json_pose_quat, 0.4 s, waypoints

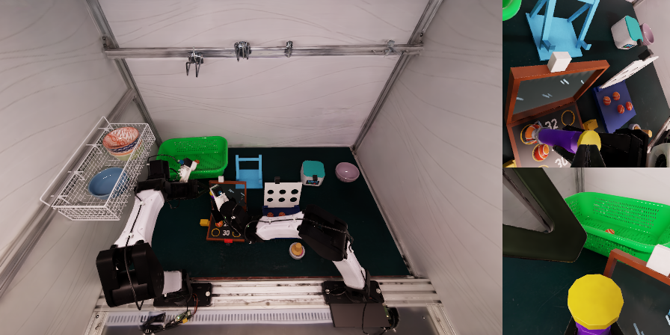R 316 206 154, 77 59 -25, 61 -80 0, 21. L 320 232 222, 44 -69 -57, -32 -71 62, 0. Camera -129 57 874, 65 0 -76, -1 -100 -1
{"right": {"position": [0.316, 0.206, 0.154], "rotation": [0.197, -0.750, -0.252, -0.579], "gripper": 0.021}, "left": {"position": [0.320, 0.232, 0.222], "rotation": [0.373, 0.883, -0.065, 0.277], "gripper": 0.000}}

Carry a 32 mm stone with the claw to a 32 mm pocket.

{"right": {"position": [0.315, 0.204, 0.142], "rotation": [0.189, -0.756, -0.242, -0.578], "gripper": 0.000}, "left": {"position": [0.319, 0.221, 0.214], "rotation": [0.370, 0.885, -0.056, 0.277]}}
